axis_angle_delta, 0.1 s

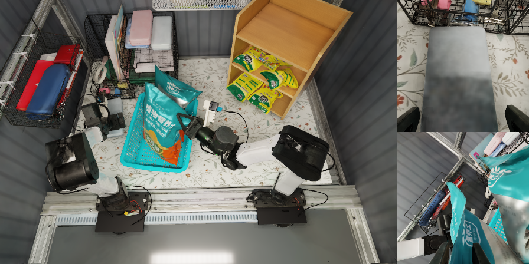R 246 60 235, 65 75 14, 50 -27 -82, 23. L 354 390 51, 69 9 -72, 14 -99 1, 89. Camera -186 -5 936, 46 1 -89, -2 -100 -2

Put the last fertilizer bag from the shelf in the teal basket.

right position: -0.4 -0.6 -1.2; rotation: 0.28 -0.94 -0.18 1.1; gripper: 0.0
left position: 0.0 0.0 0.0; rotation: 0.27 -0.95 -0.15 0.1; gripper: 9.0
